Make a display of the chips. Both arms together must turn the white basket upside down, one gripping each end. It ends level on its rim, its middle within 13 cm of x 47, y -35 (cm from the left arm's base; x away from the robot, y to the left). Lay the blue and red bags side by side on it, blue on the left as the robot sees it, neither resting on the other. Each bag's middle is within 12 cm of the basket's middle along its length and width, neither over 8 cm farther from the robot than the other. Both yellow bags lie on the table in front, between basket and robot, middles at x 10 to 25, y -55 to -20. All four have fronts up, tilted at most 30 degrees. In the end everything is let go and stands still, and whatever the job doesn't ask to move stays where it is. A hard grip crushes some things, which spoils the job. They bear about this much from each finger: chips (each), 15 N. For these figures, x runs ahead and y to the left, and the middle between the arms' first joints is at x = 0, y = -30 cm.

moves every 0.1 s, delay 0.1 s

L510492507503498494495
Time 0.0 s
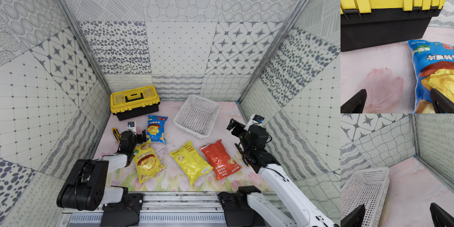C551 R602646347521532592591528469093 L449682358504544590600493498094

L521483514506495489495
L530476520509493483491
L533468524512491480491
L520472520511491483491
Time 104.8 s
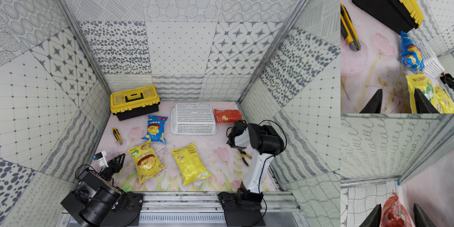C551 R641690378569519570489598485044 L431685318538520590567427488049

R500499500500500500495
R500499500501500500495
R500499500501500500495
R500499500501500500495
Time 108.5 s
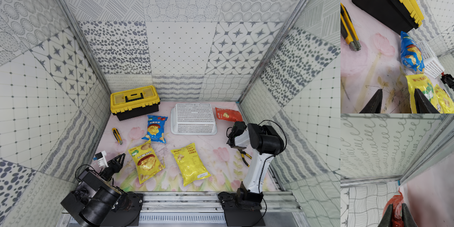C551 R641690378569518570489598485012 L431685318538520590567427488049

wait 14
R499492500
R499483500501500500500
R500471500
R501458500503500498500
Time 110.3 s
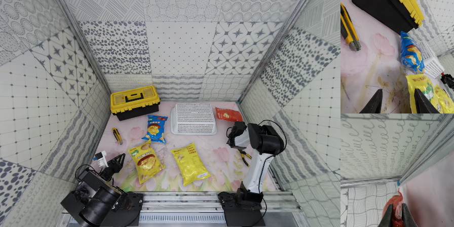C551 R641690378569520569489598483012 L431685318538520590567427488049

R503449501505500498500
R504445501506500497500
R505447501505500497500
R507445501505500497500
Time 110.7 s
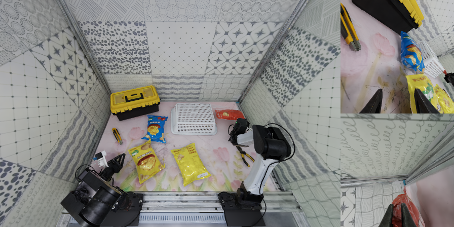C551 R641680378570518570490598485011 L431685318538520590567427488049

R505454502505499497500
R503463503505499497500
R500473504505498498500
R499477504505498498500
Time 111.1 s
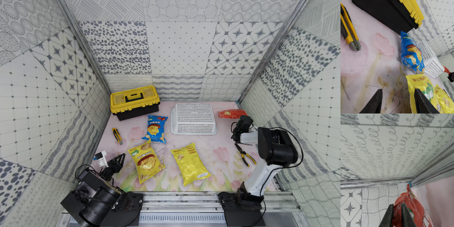C551 R643674377571517569491598484011 L431685318538520590567427488049

R499475504506498498500
R499475504507498498500
R500476504506498499507
R500480504506499499500
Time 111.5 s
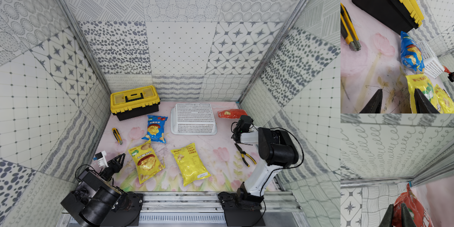C551 R643672377570517569492598484010 L431685318538520590567427488049

R500486503505500499500
R500494501
hold
hold
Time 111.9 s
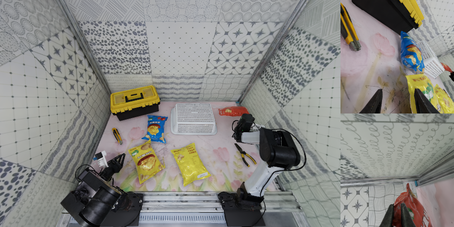C551 R643668378570513570493599488009 L431685318538520590567427488049

hold
hold
R500502499
R500503499
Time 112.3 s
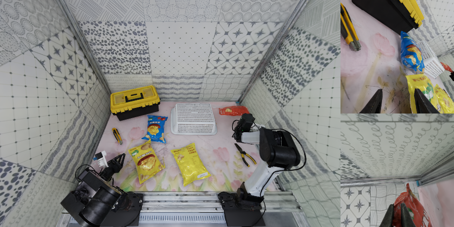C551 R643667379570512571493599490009 L431685318538520590567427488049

R500504499
R500504499
R501504499
R501504499
R502516498498500501500
R502529499497500502500
R502542498496500503500
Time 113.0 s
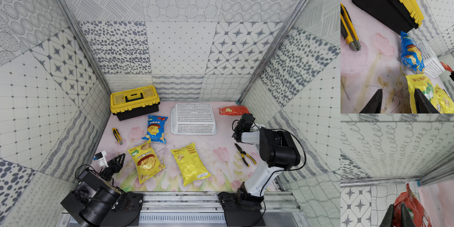C551 R643667379570511571493599491009 L431685318538520590567427488049

R502549497495500504500
R502539496496500503500
R501529497498500503500
R500526498
